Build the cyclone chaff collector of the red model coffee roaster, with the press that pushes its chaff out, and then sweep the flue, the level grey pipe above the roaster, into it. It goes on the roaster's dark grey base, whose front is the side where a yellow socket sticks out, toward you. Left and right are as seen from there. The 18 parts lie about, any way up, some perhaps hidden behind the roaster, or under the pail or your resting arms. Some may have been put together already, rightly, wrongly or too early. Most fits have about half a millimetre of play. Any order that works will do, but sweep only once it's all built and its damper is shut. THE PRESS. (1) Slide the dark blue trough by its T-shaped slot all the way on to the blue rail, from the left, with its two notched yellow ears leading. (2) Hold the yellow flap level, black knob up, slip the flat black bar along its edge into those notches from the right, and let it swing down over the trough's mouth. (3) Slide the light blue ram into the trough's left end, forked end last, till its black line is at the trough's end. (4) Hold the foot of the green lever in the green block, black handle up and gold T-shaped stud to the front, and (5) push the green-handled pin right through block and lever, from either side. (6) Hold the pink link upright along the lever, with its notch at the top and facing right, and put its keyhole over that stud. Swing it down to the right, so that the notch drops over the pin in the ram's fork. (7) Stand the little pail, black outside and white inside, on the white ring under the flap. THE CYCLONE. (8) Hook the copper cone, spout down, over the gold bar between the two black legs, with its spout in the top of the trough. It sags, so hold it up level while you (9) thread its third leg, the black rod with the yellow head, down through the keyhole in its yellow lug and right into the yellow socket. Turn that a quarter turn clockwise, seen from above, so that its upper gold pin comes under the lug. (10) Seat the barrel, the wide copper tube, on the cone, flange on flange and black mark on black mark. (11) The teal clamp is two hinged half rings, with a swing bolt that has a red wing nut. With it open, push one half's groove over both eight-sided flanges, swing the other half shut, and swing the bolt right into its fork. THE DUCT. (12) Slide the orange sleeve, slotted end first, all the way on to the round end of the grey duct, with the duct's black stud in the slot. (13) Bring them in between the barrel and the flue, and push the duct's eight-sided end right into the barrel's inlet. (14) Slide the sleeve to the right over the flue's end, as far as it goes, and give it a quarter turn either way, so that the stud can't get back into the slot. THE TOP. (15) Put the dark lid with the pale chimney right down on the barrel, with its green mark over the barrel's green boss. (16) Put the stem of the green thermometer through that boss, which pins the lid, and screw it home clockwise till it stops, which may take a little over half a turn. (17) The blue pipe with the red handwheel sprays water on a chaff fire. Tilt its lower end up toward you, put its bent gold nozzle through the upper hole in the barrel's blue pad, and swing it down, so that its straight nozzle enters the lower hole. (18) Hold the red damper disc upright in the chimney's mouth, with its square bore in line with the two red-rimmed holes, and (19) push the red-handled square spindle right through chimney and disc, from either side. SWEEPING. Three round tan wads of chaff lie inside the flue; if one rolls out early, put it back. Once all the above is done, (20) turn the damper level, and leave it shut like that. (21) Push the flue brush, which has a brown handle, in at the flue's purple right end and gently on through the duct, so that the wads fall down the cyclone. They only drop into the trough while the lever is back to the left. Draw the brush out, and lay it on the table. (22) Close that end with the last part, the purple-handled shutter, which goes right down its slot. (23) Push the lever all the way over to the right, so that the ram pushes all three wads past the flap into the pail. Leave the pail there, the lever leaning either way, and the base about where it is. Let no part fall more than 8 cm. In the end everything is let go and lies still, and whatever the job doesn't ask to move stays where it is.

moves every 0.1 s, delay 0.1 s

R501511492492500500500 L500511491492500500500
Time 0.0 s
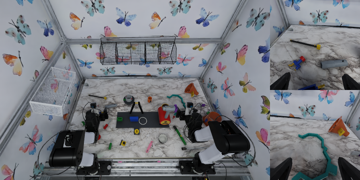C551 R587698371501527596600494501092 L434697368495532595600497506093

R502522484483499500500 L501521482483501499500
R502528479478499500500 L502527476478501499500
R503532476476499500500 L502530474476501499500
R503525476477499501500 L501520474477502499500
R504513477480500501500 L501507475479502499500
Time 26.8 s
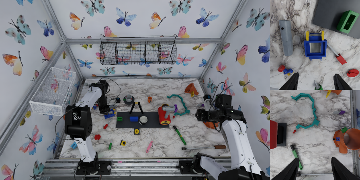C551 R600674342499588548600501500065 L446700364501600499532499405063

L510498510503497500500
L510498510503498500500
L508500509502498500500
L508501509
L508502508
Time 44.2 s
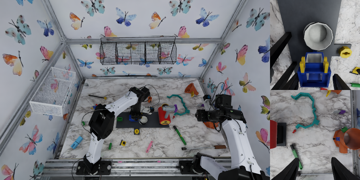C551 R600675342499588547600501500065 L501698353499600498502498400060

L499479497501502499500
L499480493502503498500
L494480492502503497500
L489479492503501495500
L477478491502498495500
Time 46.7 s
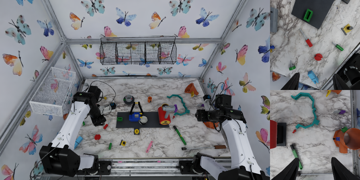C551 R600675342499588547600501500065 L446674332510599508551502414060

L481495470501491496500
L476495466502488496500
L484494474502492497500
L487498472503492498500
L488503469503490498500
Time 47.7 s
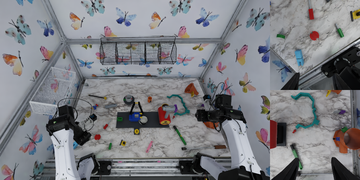C551 R600675342499588547600501500065 L428678308506598516581505441060

L474529498499495497500
L479522504
L476521506500501499500
L473521507500501501500
L468526505499499501500
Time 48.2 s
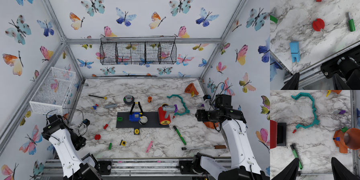C551 R600675342499588547600501500065 L420688306508599511586499448060

L473521505
L471523505499501504500
L471523505498502505500
L470526503497501505500
L474521503498500504500
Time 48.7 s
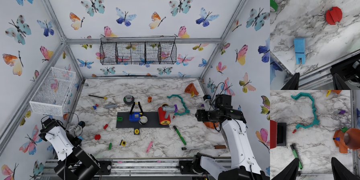C551 R600675342499588547600501500065 L409699306507600506587497451060

L478518503498501504500
L482515503498502504500
L487512502498502502500
L489510502499502502500
L489508503499502503500
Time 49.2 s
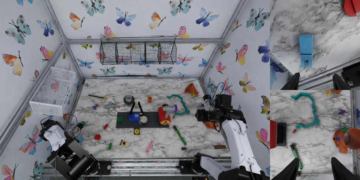C551 R600675342499588547600501500065 L404705307504600503587498451060

L490508503499502503500
L492507502
L493506502499502502500
L492506502499502502500
L492505502499502502500
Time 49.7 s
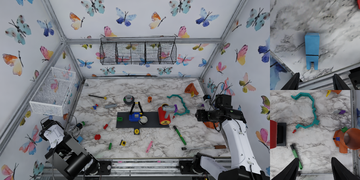C551 R600675342499588547600501500065 L401708308501600502587500450060

L494505502
L496504501499502501500
L498503501
L499502500
hold
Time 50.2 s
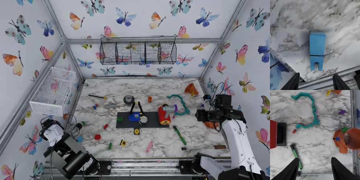C551 R600675342499588547600501500065 L398709308498600501587502450060

hold
hold
hold
hold
hold
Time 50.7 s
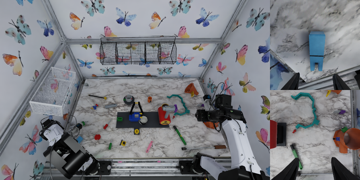C551 R600675342499588547600501500065 L398709308499600500586501449060

hold
L499502502500500500495
L498505502501499500495
L496507503501499501494
L495508503501499501494
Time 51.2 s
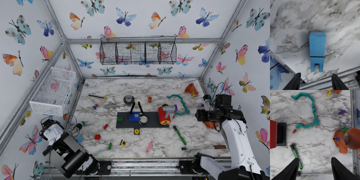C551 R600675342499588547600501500065 L398710308499600500586501449055

L496506503502500501494
L497507502501500501494
L498507501501500500494
L499507500500499500495
L499508499
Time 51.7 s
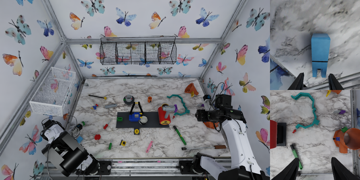C551 R600675342499588547600501500065 L397713309498600501586502448044

L500508499
L500508499
L500508499500499499500
L500508499
L500508499
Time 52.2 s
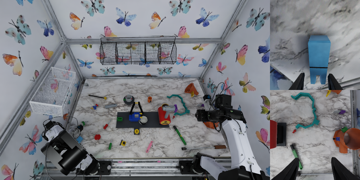C551 R600675342499588547600501500065 L398716309499600500586501448043

L501508498
L501508498500499499500
L501507498
L500505499
L500503499
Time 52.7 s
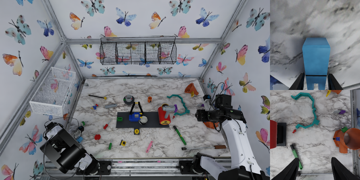C551 R600675342499588547600501500065 L399719308500600499586499448043

hold
hold
L500501499500499499473
L500501499500499499473
L501500499500499499486
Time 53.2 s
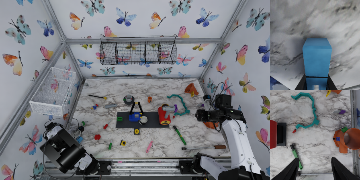C551 R600675342499588547600501500065 L398719308500600500586500448027

L500500499500499500491
L500500500500499500491
L500500500500499500491
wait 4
L507488494497500497490
L514476489495500494490
L512471492496500494490
L504469500500500498490
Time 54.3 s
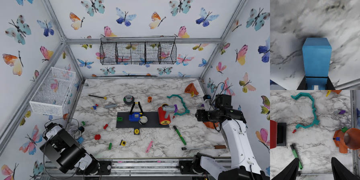C551 R600675342499588547600501500065 L401717306504600497586495449025

L516477500504506498490
L532484496506511496490
L534488495506512495490
L540494499506518495490
L542497505506523496490
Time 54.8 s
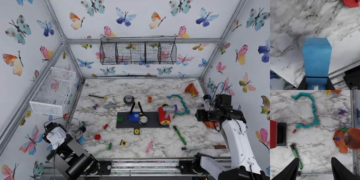C551 R600675342499588547600501500065 L407711305506600500583496444025

L547501509506527496490
L548503510506526497490
L534502508505518497490
L529499508502515498490
L525494511501513499490
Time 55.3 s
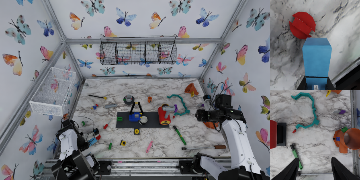C551 R600675342499588547600501500065 L422712307509600503561497421025

L525488521499514500490
L521482529498511501490
L516477538498507502490
L514476543499506503490
L514477541500505503490
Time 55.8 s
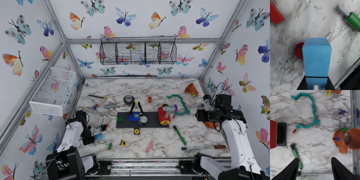C551 R600675342499588547600501500065 L432708319509600497544494410025

L517480538500506503490
L519481536500508503490
L522482536500509503490
L515486525500506502490
L518487523501507502490
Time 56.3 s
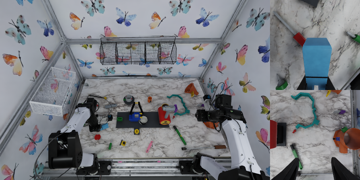C551 R600675342499588547600501500065 L439703332507600496534494406025

L522487523500509503490
L529485530501512503490
L524487526502510502490
L524489522502509502490
L528490521502511503490
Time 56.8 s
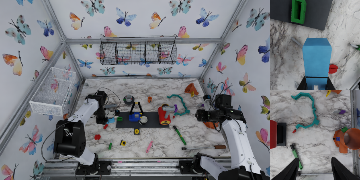C551 R600675342499588547600501500065 L448700343504600495522494403025

L533490525502512503490
L537490525503513503490
L533491521503511502490
L525492514503509502490
L519493511503506501490
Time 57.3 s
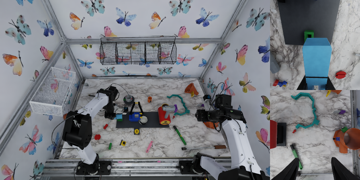C551 R600675342499588547600501500065 L460699351501600497507497400025

L515493511503505501490
L515498510503503500490
L515502508503502500490
L512503506503501500490
L511504506503501500490
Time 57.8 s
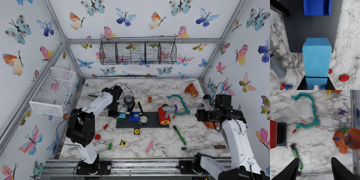C551 R600675342499588547600501500065 L465699353501600498503498400025

L510505504
L510507502
L509508501
L507506501
L507505501500501501490
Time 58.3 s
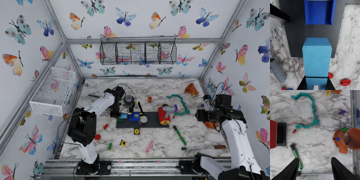C551 R600675342499588547600501500065 L468702354501600499503499400025

L507505500
L506503500
L505501501
L504500502
L504500502
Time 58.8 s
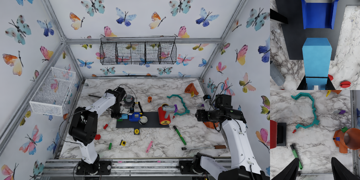C551 R600675342499588547600501500065 L469703353500600498503498400025

L504500501
L504500501
L503499501
L502500501
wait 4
L501500501501500500490
L501502501502500501490
L503502500
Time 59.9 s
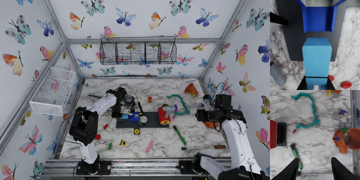C551 R600675342499588547600501500065 L470703354500600499502499400025

L503502499
L502501498
L500501498
L499501498
L498501498
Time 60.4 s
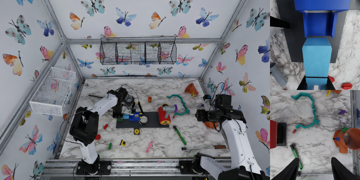C551 R600675342499588547600501500065 L471704354499600500502500400025

L498501498
L498501498
hold
hold
hold
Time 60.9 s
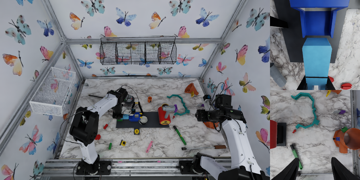C551 R600675342499588547600501500065 L471704353499600500502500400025

hold
L501499500500500499507
L502499500
L503499500
L504499499
L503499500
L503499500
L503499500
L503499500
L503499500
L503499500
L502499500
hold
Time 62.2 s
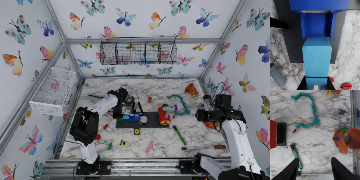C551 R600675342499588547600501500065 L471704353499600500502500400025

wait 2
L502500501
L502499501
L503499501
L503499501
L503499501
L502499501
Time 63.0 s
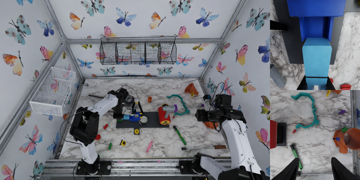C551 R600675342499588547600501500065 L472704353499600500502500400025

L505499501
L507499502
L509499502
L510500502
L510501501
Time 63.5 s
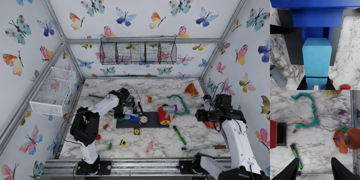C551 R600675342499588547600501500065 L474703353500600501502501400025

L509502501
L509502501
L509501501
L509501501
L509501501
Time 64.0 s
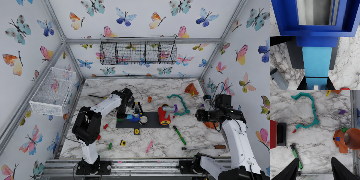C551 R600675342499588547600501500065 L477704353500600501501501400025

L509500501
L508500501
L508499502
L507499502
L505499502
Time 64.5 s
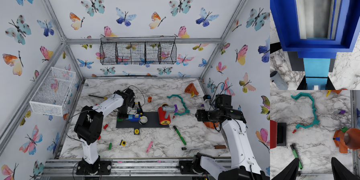C551 R600675342499588547600501500065 L480704353499600500502500400025

L504499502
L503499502
L502499502
L502499502
L502500502
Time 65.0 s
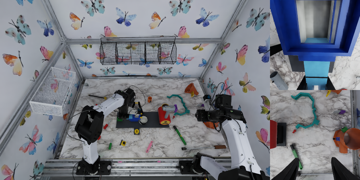C551 R600675342499588547600501500065 L481704353499600500502500400025

L502500501
L502500501
hold
hold
L501500501500500500514
L500500501500500500514
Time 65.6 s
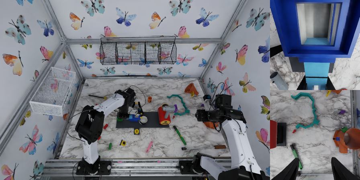C551 R600675342499588547600501500065 L481704353499600500502500400028

L499500500500500500509
L497503498
L497503498
L497503497
L497503497
L497503497
L497503498
L497502498
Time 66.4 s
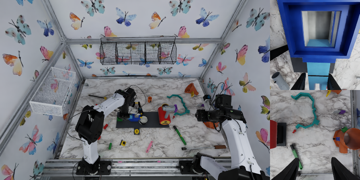C551 R600675342499588547600501500065 L482704354500600500502500400039

L498501499
hold
hold
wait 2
L496489495498500502500
L493479489495500504500
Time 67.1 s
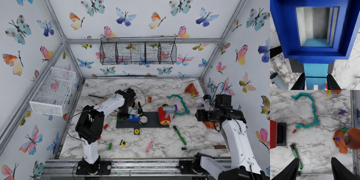C551 R600675342499588547600501500065 L481704353500600499502499400039

L498473493497500501500
L504470499500499498500
L506469489500503490500
L507466476499506482500
L507464464500510476500
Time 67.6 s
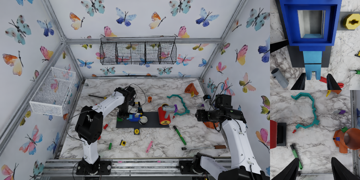C551 R600675342499588547600501500065 L482697350503600496500496400039

L506466457501513473500
L505481458502515472500
L505494459503517472500
L504509465503516476500
L504515470503514480500
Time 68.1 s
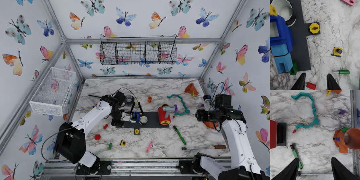C551 R600675342499588547600501500065 L479693333527596492487496401039

L504518475504513482500
L505512484504510485500
L504509488504508487500
L505507491503507489500
L503508489502506491500
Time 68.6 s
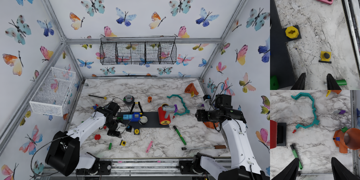C551 R600675342499588547600501500065 L477702322539591487475497403039

L502507490501505492500
L502504492502504492500
L503501495502504493500
L504500496502504493500
L504499496502503493500
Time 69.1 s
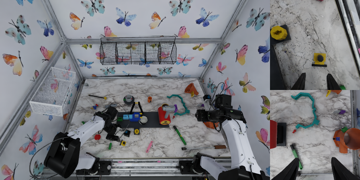C551 R600675342499588547600501500065 L476707317542589484471497404039

L503499496501502494500
L503499496501502494500
L503498496501502494500
L503498497501502495500
L503496498501501495500
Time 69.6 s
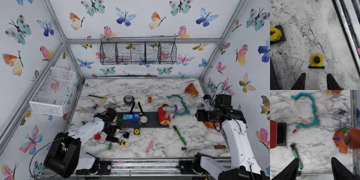C551 R600675342499588547600501500065 L476710315543588483469497405039

L504494500502501495500
L504494500502501495500
L504494500502501496500
L504494500501501496500
L503495500501500497500
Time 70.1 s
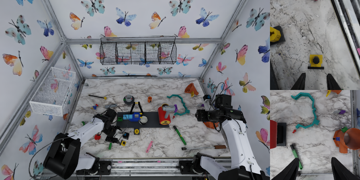C551 R600675342499588547600501500065 L476709315545588483468498405039

L502496500
L501498500
hold
hold
hold
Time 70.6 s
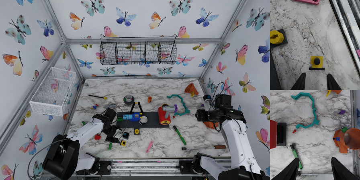C551 R600675342499588547600501500065 L477708315547587484468500405039

L502502501500500500495
L504504503501500499495
L505506504502501499494
L505506503
L505508502
L505510500
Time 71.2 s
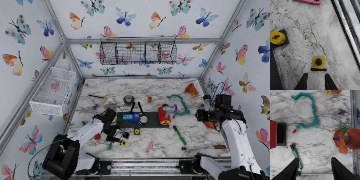C551 R600675342499588547600501500065 L477709316548587486468502405031

L505510498
L506510498
L506510498
L505509498
L504510497
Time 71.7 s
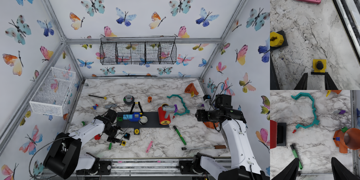C551 R600675342499588547600501500065 L479711315548587486467503406031

L505510497498499501500
L505510497
L505511497
L505511497498499501500
L504510497
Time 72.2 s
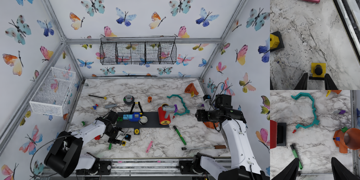C551 R600675342499588547600501500065 L480714314548586485467502406031

L504509496497500501500
L504508496497500502500
L503507496497500502500
L502506497
L501505498
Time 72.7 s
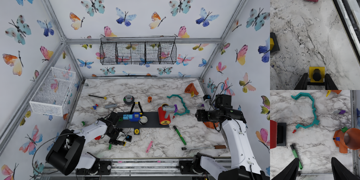C551 R600675342499588547600501500065 L481716313547586483467500406031

L500505498
L500504498
L500504498
L500504498
L500503499
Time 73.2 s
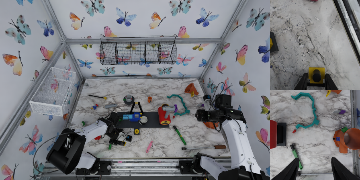C551 R600675342499588547600501500065 L481717313547586482467498406031

hold
hold
hold
L500500500501500500475
L500500500501500500475
